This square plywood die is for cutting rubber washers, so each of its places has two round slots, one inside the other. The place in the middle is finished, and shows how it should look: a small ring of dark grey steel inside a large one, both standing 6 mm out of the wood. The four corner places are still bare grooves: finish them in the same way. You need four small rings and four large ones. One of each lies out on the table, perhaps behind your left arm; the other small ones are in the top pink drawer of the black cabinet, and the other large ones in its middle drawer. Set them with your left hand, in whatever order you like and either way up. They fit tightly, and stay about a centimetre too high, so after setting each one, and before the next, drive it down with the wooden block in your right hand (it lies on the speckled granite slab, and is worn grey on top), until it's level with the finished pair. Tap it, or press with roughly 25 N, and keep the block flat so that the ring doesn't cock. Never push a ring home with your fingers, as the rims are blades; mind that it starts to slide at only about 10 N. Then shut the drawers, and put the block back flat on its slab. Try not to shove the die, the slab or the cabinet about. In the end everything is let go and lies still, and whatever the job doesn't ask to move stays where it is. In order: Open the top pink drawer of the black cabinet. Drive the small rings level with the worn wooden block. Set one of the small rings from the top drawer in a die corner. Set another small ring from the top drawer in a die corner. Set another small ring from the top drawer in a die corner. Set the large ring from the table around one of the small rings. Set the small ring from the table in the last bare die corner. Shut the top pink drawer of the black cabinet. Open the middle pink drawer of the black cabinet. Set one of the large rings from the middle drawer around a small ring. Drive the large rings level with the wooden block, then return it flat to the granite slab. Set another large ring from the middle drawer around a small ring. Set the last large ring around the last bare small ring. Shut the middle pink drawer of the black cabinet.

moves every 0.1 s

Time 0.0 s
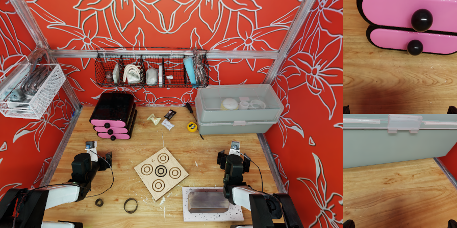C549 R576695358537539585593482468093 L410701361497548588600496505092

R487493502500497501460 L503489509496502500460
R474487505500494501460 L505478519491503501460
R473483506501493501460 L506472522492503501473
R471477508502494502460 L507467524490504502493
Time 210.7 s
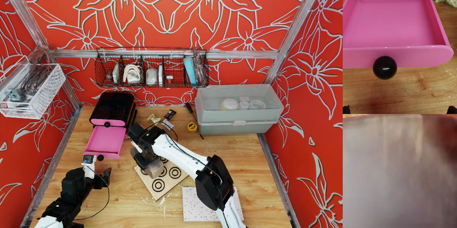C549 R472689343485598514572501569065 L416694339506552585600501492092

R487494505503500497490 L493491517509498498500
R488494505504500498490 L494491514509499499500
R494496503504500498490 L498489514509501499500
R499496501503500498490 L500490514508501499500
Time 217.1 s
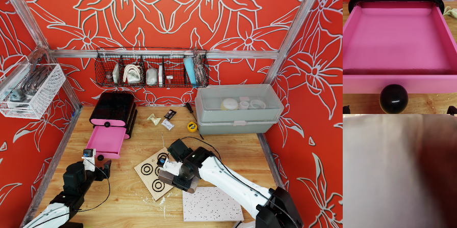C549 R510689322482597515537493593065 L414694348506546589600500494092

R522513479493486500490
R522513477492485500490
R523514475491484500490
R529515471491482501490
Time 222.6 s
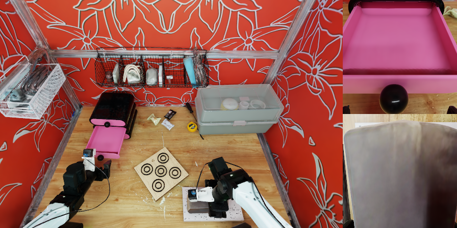C549 R538700302478597500500500600092 L414694348506546589600500494092

R505469494498500498500
R504468495498500498500
R495465504500502501500
R486463513502504503500
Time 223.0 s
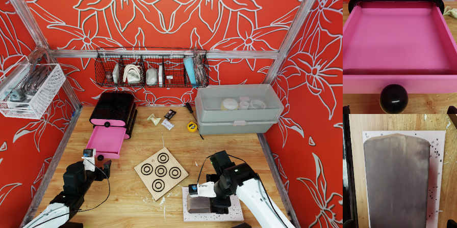C549 R537689305477597503501497600092 L414694348506546589600500494092

R477471520502506506460
R470481522501508509460
R466489523501509511460
R472492519501508509460
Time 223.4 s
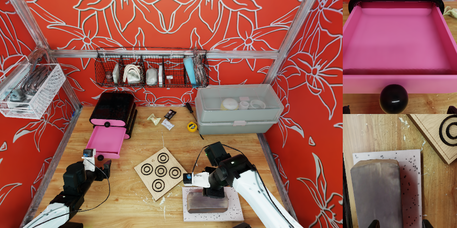C549 R530683311472596507507495600034 L414694348506546589600500494092

R469489523503508511460
R466487527504509512476
R461485531504510513494
R468487525503508511500
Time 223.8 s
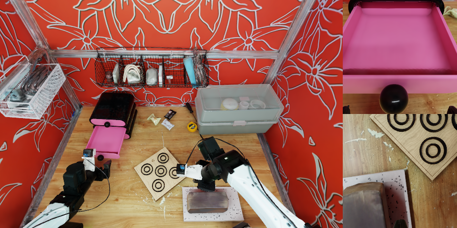C549 R522681318465593512515493599000 L414694348506546589600500494092

R468487527504508512500
R466486528505509513500
R460484533505509514500
R467486527504507512500
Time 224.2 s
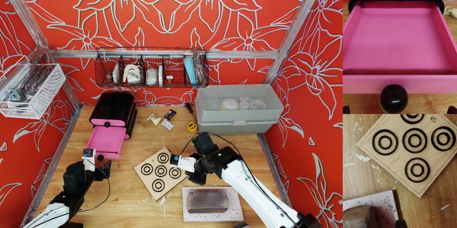C549 R514678325458589518523491597000 L414694348506546589600500494092

R466484529505508512500
R464483529505508513500
R458482533506509514500
R467484528505507512500
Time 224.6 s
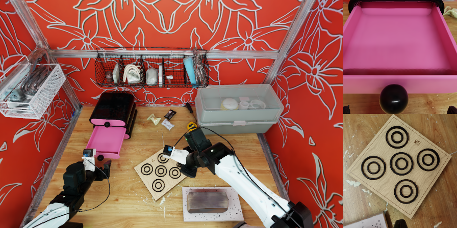C549 R505676333452584524531491595000 L414694348506546589600500494092

R467484529506508512500
R465482531506509513500
R459480536507509514500
R467483531507508512500
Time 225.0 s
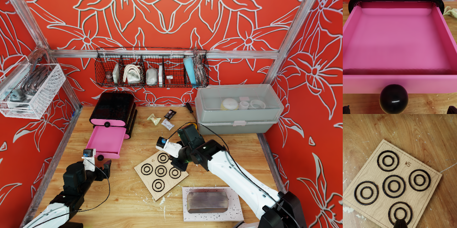C549 R496673340446579530538491592000 L414694348506546589600500494092

R468482532507509512500
R466480533508509512500
R461478538508510513500
R469482532508508511500
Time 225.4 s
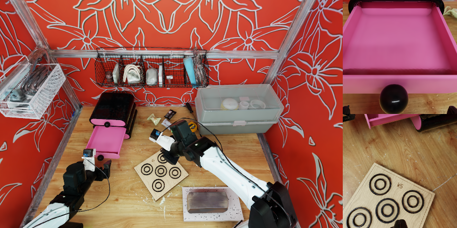C549 R487671347442573536545491589000 L414694348506546589600500494092

R469481532508509512500
R467479534508510513500
R460476539509511514500
R468479532508509512500
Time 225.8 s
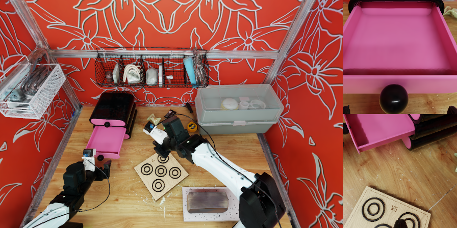C549 R479668355439566543552492585000 L414694348506546589600500494092

R469479532508510512500
R468477533508510513500
R461475538509511515500
R469479530508509513500
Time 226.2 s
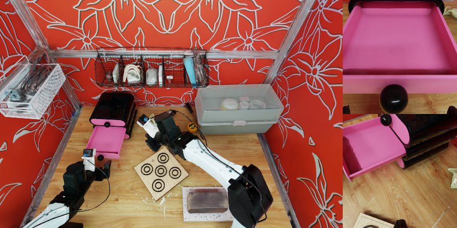C549 R470665363437559550558494581000 L414694348506546589600500494092

R470479530508510513500
R468477533508511514500
R462474538509512516500
R460477539510512517500
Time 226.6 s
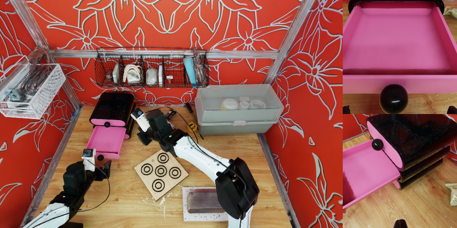C549 R461662371436551558565496576000 L414694348506546589600500494092

R462480538509512517500
R470481532508510515500
R470482532507508512500
R469483534507506509500
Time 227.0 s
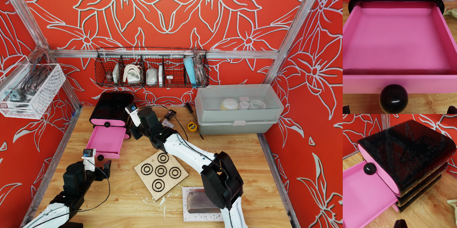C549 R452661381436542564571499571000 L414694348506546589600500494092

R464485537507504508500
R473492526505503505500
R475502524502503503500
R473507525501502502500
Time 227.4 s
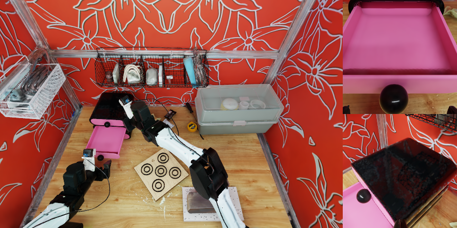C549 R443658390435536567572499570000 L414694348506546589600500494092

R467507530502502503500
R476510521501502502500
R481518517
R484519514
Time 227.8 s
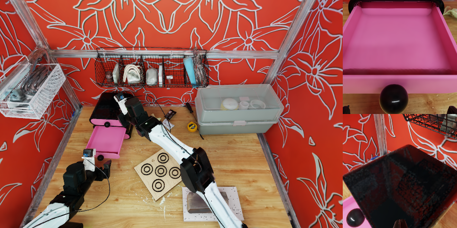C549 R436661398435535568572499570000 L414694348506546589600500494092

R483513515
R488518510
R492522505
R495521502499502499500
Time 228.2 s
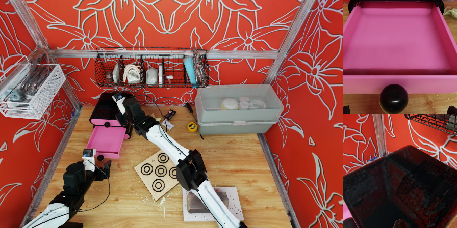C549 R433664401435535568572499570000 L414694348506546589600500494092

R495519503
R495516503
R495518502500502500500
R495519502499502500500
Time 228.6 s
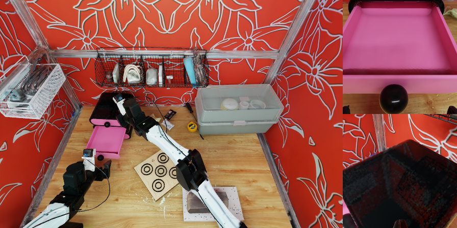C549 R434666401436537567572499570000 L414694348506546589600500494092

R495518502
R495516502500502500500
R495515502
R495510502
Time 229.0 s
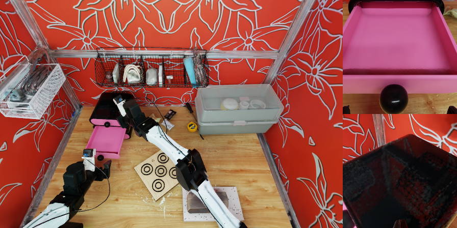C549 R434669401436538567572499569000 L414694348506546589600500494092

R495509502
R495509502
R495509502
R495509502
R495508502
R497506502
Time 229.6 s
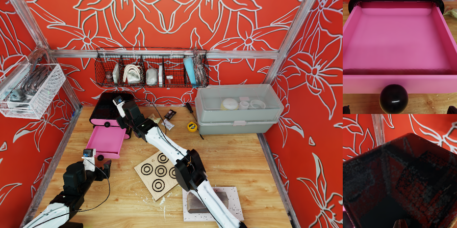C549 R433670401437538568573499569000 L414694348506546589600500494092

R499504501
R500504501
R500504500
R501504500
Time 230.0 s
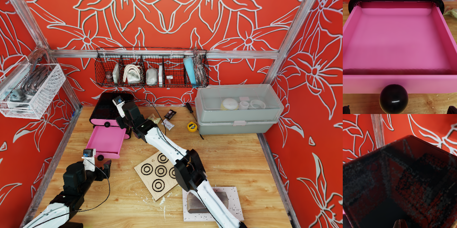C549 R432670401437536568573499568000 L414694348506546589600500494092

R501504500
R501504500
R501504500
R501504500
R501503500
R501503500
R501519499496500497500 L500500505
R502533499494500494500 L500500511
R503546498492500492500 L501498516
R504559497489500490500 L501491520504500500500
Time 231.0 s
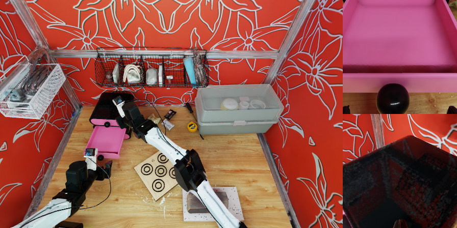C549 R432670401436536568573499568000 L415697349506551586600500494092

R504559497489500490500 L501486522506500499500
R505558496489500489500 L501486523506500499500
R505558496489500489500 L501489531506500499500
R506558495489500489500 L501491538505500500500
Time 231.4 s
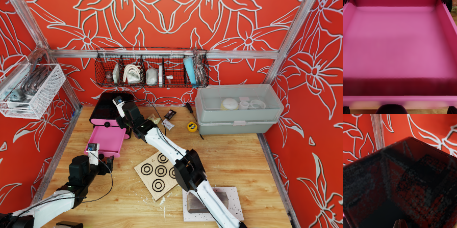C549 R432670402436535569573500568000 L415697356506551586600500494092

R506558495489500489500 L501491546505500500500
R506559495489500488500 L501489550507500499500
R506556494488500488500 L500486537507500499500
R506557494488500488500 L500488537507500500500
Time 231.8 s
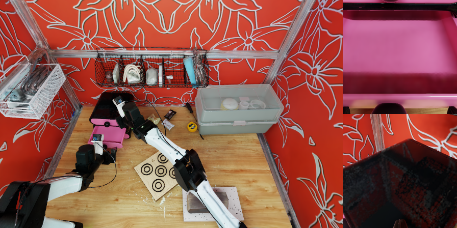C549 R432670402436533569573500568000 L416698368506551586600499494092

R507556494488500488500 L501489539506500500500
R507556494488500488500 L500490534506500500500
R507557494488500488500 L500491536505500500500
R506557494488500487500 L500493538505500500500
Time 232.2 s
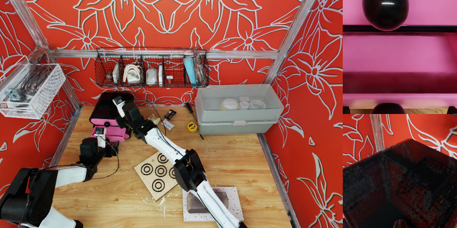C549 R432670402436533569573500568000 L417698378506549587600499494092

R507557494488500488500 L500493533504500500500
R507556494488500488500 L499494530504500500500
R507557493488499487500 L499495527503500500500
R507557493488499487500 L499496529503500500500
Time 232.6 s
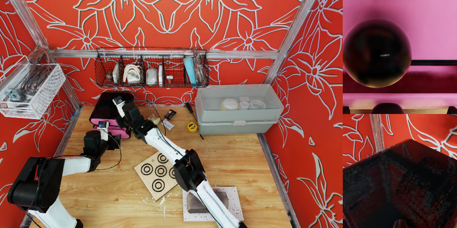C549 R432670402436533570574500568000 L418698388506548588600499494092

R507557493488499487500 L499497527
R507557493488499487500 L498498516
R507557493488500487500 L498498509
R507557493488500487500 L498499504
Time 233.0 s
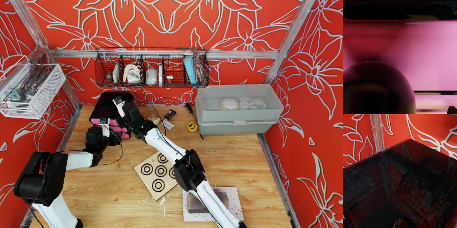C549 R432670402436533570574500568000 L418697392506547588600499494092

R507557493488500487500 L497499504
R507557493488499487500 L497499504
R507557493488499487500 L497499504
R507557493488499487500 L498499503
R507557493488500487500 L498499502
R507557493488499487500 L499499502
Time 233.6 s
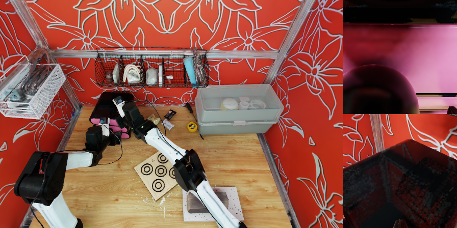C549 R432670402436532570574500568000 L418698393506547588600499493092

R507557493488499487500 L498499502
R507557493487499487500 L499498502
R507557493487499487500 L500498501
R507556493487499487500
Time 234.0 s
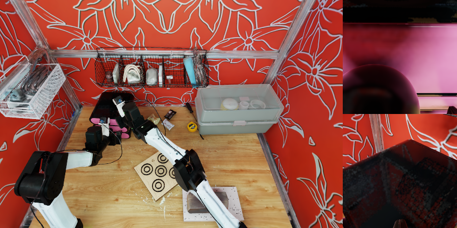C549 R431669402436532570574500568000 L418698393507547588600499493092

R507556492487499487500
R507556492487499487500 L499499490
R507556492488499487500 L499499479
R507541492490499490500 L498498468
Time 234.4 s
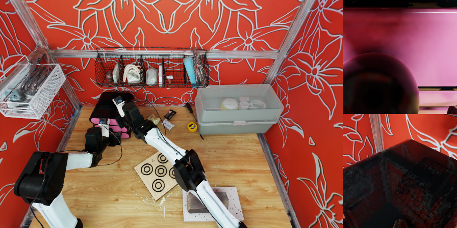C549 R431669402436532570574500568000 L418698391507547588600499493092

R507526492493499492500 L498495460
R507511491494499494500 L498483459
R508497491496499495500 L498476458
R508493491496499496500 L499481464
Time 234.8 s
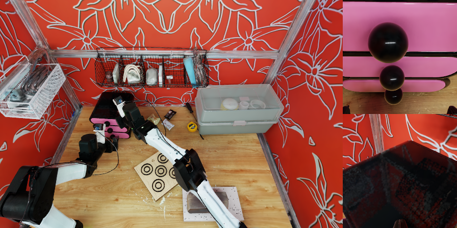C549 R432669402436531570574500568000 L417691380507543590600499493092

R509479490497499497500 L499490465
R509464489498499498500 L499501465494500500500
R509459490 L499509467492500501500
R514448484 L500511475493500501500
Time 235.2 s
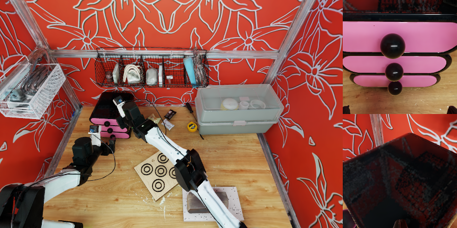C549 R433670401438538568574500568000 L416685374507541591600499493092

R518436480503499502500 L500514483493500500500
R518432480504499504500 L500517485493500500500
R524431474503499502500 L501516486494500500500
R517431481505499505500 L501514487494500500500
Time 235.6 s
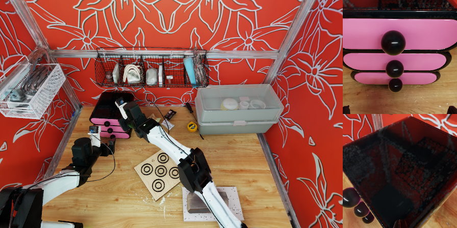C549 R439672395441549565574500568000 L416686373507542590600499493092

R512428487508499508500 L501513487495500500500
R504422494511499511500 L501510490496500500500
R502423496512499512500 L501505494
R501421496513499512500 L500502497
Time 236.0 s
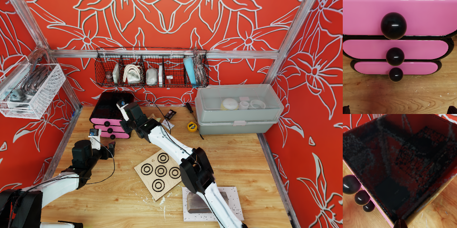C549 R440672393442552563574499568000 L416689370506546589600499493092

R501421497513499512500
R501423497512499512500
R509432488509499509500
R516447482505499504500
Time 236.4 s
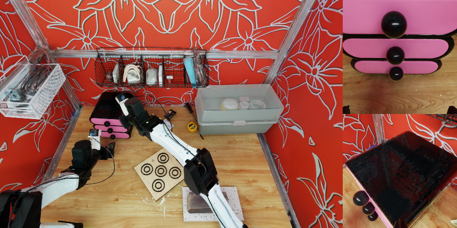C549 R442658392439543567574500567000 L416689370506546589600499494092

R520468479500499500500
R514488485
R512507487496500495540
R511517488494500494540
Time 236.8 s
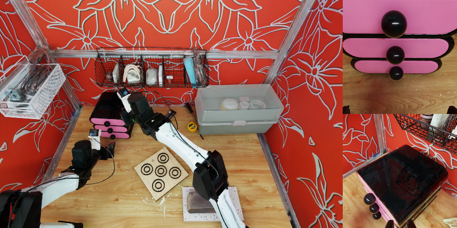C549 R446649387439541567574500568027 L416689370506546589600499494092

R511516487494499494540
R511508488495499495540
R510500489497500497540
R509499489497500497527
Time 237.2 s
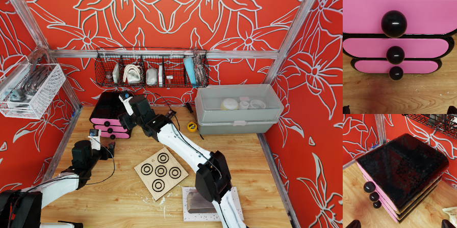C549 R449651384440546566574499568085 L416689370506546589600499494092

R509502489497499497511
R509505490496499496500
R507507491496499496500
R505507493497499497500
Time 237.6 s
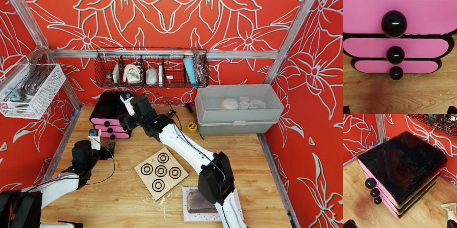C549 R451650383441547565574499568092 L416689370506546589600499494092

R504506494498500497500
R503506495498500498500
R503504496
R502503496
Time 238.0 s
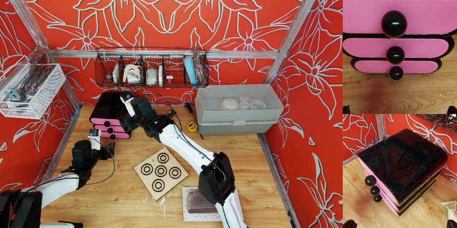C549 R451651382441548565574499568092 L416689370506546589600499494092

R502502496
R502502497
R501502497
R500502498
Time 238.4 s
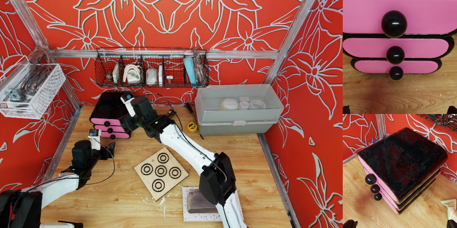C549 R452651381441549564574499568092 L416689370506546589600499494092

R500503499
hold
hold
hold
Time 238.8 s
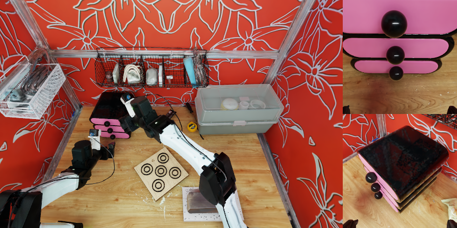C549 R452651381441550564574499568092 L416689370506546589600499494092

hold
hold
hold
hold
